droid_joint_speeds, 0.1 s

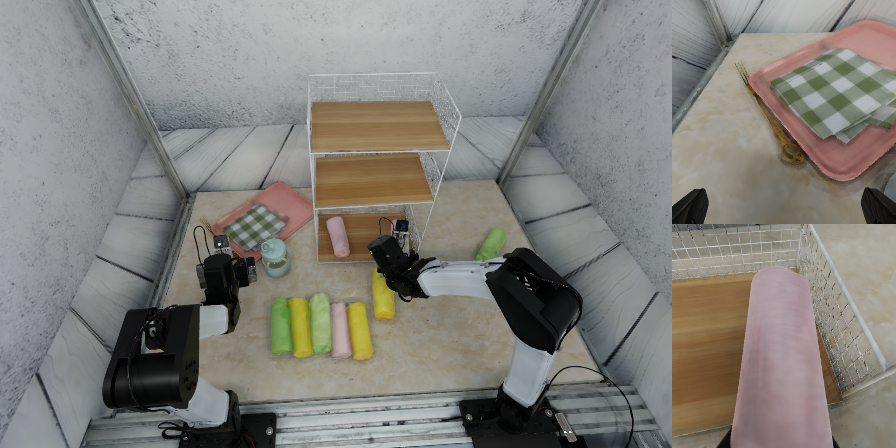R joints 39 107 57 0 41 35, 406 -123 71, 79 -21 -57, -23 -97 4, 35. L joints 1 89 26 36 -11 1, 393 348 85, 87 21 -44, 19 -98 -10, 93. Camera -117 77 830, 64 -3 -76, -6 -100 0

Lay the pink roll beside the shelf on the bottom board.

[-0.21, 0.36, 0.30, 0.16, -0.15, -0.17, 1.00, 0.00, 0.00, 0.00, 0.00, 0.00, 0.00, 0.00]
